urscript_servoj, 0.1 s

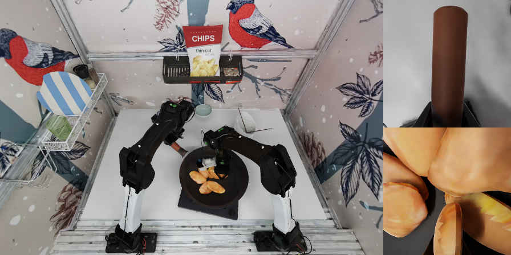R joints 38 119 96 -82 -6 -45, 257 -86 75, -28 -5 -96, 95 -14 -27, 15. L joints -28 122 126 -91 -21 -80, 392 162 182, 20 29 -94, 80 -60 -2, 31. Camera -119 51 884, 64 0 -77, -1 -100 -1
servoj([0.6563, 2.0760, 1.6834, -1.4306, -0.1099, -0.7936]) # right
rq_move(211) # right
servoj([-0.4920, 2.1307, 2.2025, -1.5884, -0.3602, -1.4011]) # left
rq_move(166) # left

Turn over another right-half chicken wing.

servoj([0.6615, 2.0778, 1.7334, -1.5112, -0.1142, -0.7890]) # right
rq_move(245) # right
rq_move(185) # left
